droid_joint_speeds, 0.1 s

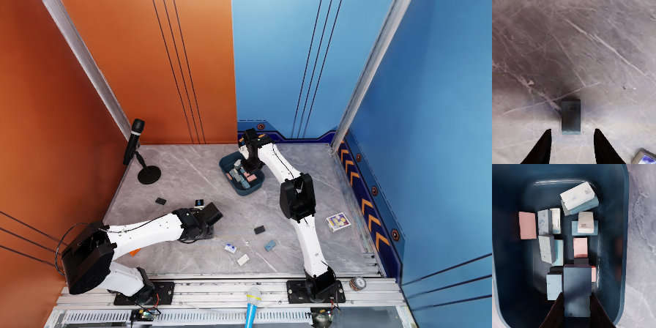R joints 24 135 129 -65 -3 -7, 488 -82 105, 28 16 -95, 51 -86 1, 23. L joints -51 86 49 -42 -16 -54, 212 116 49, 34 3 -94, 8 -100 0, 42. Camera -126 -61 874, 64 0 -76, -1 -100 -1

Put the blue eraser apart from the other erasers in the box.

[0.01, -0.01, -0.03, 0.01, 0.00, 0.00, 0.88, 0.00, 0.00, 0.00, 0.00, 0.00, 0.00, 0.54]
